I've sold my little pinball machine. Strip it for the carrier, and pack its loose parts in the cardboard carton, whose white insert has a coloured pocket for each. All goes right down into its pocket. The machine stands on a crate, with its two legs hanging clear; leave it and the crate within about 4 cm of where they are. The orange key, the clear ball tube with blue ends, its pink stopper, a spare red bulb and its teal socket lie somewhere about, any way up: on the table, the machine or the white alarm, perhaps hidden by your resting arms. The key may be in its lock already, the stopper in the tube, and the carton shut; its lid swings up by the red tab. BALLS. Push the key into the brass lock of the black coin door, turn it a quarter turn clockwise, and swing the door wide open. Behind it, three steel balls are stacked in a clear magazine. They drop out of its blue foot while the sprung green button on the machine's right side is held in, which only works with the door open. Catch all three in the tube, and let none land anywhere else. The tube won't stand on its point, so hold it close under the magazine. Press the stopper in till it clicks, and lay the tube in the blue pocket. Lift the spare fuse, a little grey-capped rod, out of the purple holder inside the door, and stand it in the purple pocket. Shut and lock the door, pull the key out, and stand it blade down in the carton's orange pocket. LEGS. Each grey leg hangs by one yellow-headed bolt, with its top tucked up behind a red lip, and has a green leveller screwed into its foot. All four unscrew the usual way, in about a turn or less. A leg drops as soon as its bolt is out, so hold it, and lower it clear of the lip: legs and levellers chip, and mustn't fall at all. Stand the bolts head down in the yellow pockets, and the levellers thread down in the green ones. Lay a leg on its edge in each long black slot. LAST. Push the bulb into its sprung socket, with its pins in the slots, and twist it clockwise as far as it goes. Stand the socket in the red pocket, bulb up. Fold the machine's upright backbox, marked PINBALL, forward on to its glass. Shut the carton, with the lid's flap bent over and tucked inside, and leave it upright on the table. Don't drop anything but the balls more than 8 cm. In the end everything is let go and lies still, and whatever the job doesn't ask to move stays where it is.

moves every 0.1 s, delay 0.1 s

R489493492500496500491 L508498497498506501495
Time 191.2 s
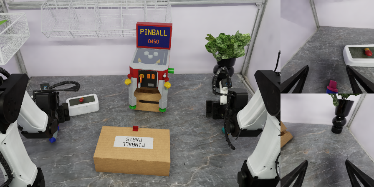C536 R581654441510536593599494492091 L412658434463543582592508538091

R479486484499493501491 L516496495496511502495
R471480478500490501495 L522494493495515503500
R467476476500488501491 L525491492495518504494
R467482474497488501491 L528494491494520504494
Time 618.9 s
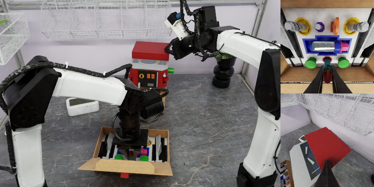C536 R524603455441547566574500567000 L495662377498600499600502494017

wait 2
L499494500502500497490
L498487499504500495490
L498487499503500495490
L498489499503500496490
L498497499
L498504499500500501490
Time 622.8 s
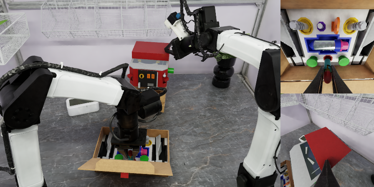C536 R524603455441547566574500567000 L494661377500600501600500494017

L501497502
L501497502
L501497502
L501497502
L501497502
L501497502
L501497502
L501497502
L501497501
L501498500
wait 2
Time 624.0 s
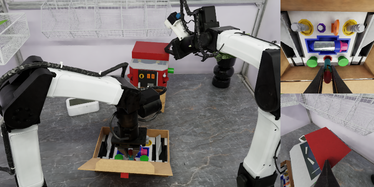C536 R524603455441547566574500567000 L494661377501600501600499495017

L500501499
L500503499499500501490
L501505500
L501507500499500502490
L500509499498500503490
L500511499498500504490
L500512499498500503490
L500512499
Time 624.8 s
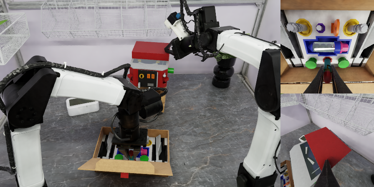C536 R524603455441547566574500567000 L495663377499600500600501494017

L500513499
L500514499500500500490
L500514499
L499513499
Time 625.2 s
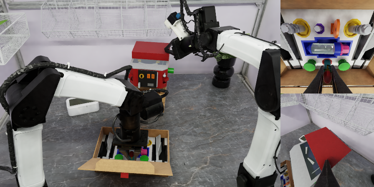C536 R524603455441547566574500567000 L495664377499600500600501495017

L499510499
L499509499
L499509498
L499509498
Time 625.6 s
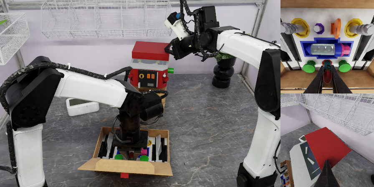C536 R524603455441547566574500567000 L495665377499600500600501495017

L499507499
L499505499
L499503499
L499501499
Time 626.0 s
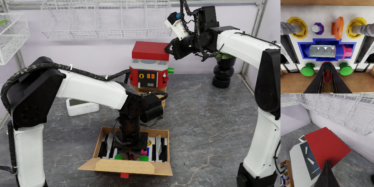C536 R524603455441547566574500567000 L495667377499600500600501495017

hold
hold
hold
R509491493499501499500 L499500499499500501514
R517481486497502498500 L499500499500501501510
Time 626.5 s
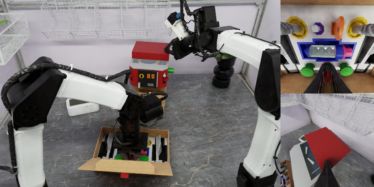C536 R524603455441547566574500567000 L495667377499600500600501495017

R523472480497503498500 L499500499500501501507
R528480473495504495514 L499487498
R532489470495505494511 L500475498
R533493470496506493508 L501463498
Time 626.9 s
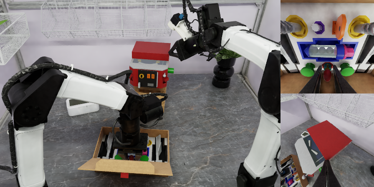C536 R529605449444557561575504566007 L494667377498600499600502495026

R525487480501504495500 L502466499
R524487481502504495511 L498464496501502499500
R525489481502505495511 L495461493501504499500
R529493477501506494507 L497454492502506498500
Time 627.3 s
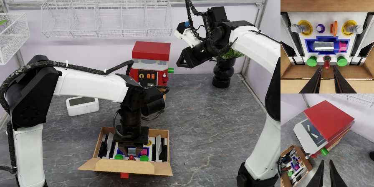C536 R536611439452569554578505562019 L495659377497600498600503494026

R523486485504505496500 L499460494502505497500
R523486486504504495513 L496464489502509497500
R524489485503504494513 L493468485502513498500
R528495480501505493507 L492465481503517497500
